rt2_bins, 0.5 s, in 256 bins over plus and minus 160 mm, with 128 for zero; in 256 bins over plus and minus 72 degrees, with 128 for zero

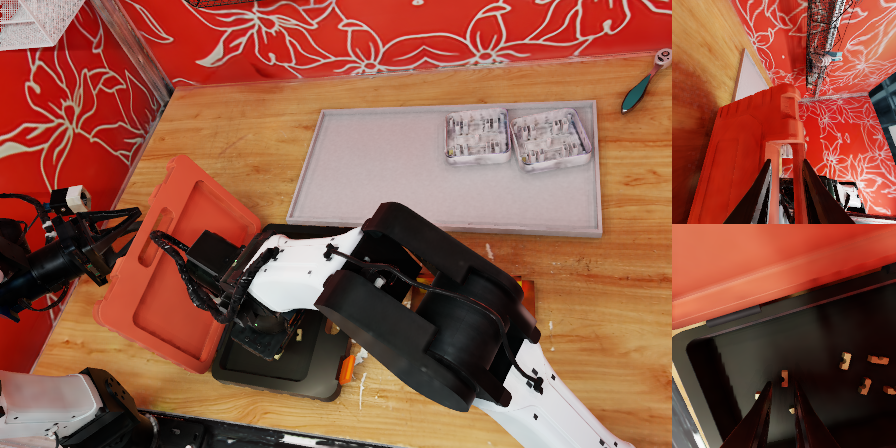R 173 139 28, 10 32 -94, 94 -33 -1, 24. L 250 309 195, 70 -70 -13, -1 -19 98, 32. Camera -92 -191 705, 53 32 -79, 19 -95 -26

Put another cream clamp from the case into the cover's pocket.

0 128 126 125 127 129 128 193 128 128 128 128 128 128 167
